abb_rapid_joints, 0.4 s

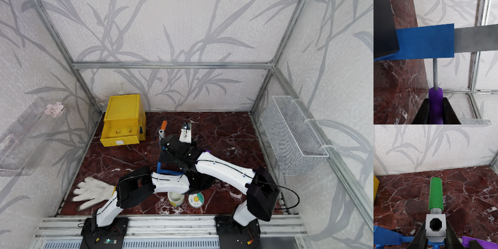R joints 54 89 70 -28 53 39, 341 -75 242, 88 -15 -44, -16 -99 2, 22. L joints -72 129 86 20 -72 -108, 313 -145 155, 99 1 -14, 14 -7 99, 16. Camera -119 -61 903, 63 -1 -77, -1 -100 1
T_ROB_R: MoveAbsJ [54.0,89.1,70.3,-28.3,53.1,39.0], vmax, fine, tool0;
T_ROB_R: g_MoveTo 21.9;
T_ROB_L: MoveAbsJ [-71.6,129.4,86.2,19.6,-71.7,-108.1], vmax, fine, tool0;
T_ROB_L: g_MoveTo 16.2;

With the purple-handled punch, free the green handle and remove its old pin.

T_ROB_R: MoveAbsJ [54.1,88.6,71.2,-29.2,54.0,39.9], vmax, fine, tool0;
T_ROB_R: g_MoveTo 11.8;
T_ROB_L: MoveAbsJ [-71.8,130.1,87.5,18.9,-72.9,-109.0], vmax, fine, tool0;
T_ROB_L: g_MoveTo 0.0;
